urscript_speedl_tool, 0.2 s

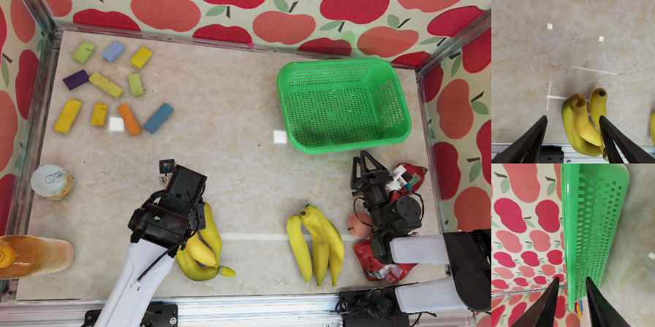R 451 751 241, -17 16 97, 3 99 -16, 36. L -15 739 84, 6 97 22, 98 -9 16, 73. Camera 849, 18 95 27, 98 -19 0

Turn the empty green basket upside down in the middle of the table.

speedl(in_tool([0.004, -0.012, 0.073, 0.09, 0.03, 0.01]), a=5) # right
rq_move(153) # right
speedl(in_tool([0.143, -0.166, -0.010, 0.49, 0.41, -0.83]), a=5) # left
rq_move(0) # left
